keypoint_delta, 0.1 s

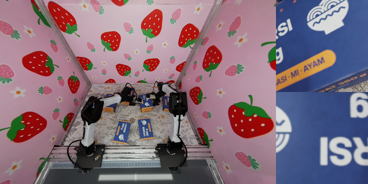R 139 736 476, -51 86 -9, -15 1 99, 90. L 6 718 455, 75 66 10, -20 36 -91, 0. Camera 800, 0 77 64, 100 0 0

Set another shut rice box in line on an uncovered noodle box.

R507499502508507499509505508 L498501502500499505499499505
